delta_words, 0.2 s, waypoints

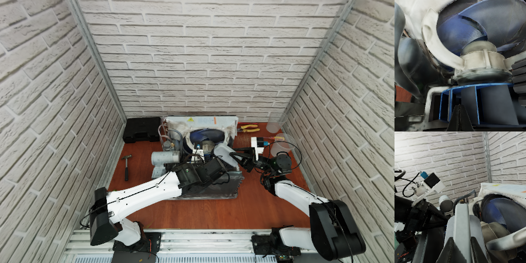R 162 572 383, -95 -16 28, 25 20 95, 16. L 10 616 362, -2 59 81, 100 1 1, 0. Camera 861, 1 75 66, 100 -2 0

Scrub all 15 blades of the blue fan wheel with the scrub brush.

R right 9 up 10 near 11 tipnear 1 ccw 2 tipright 1 close 16 L right 5 down 7 near 3 tipnear 1 cw 1
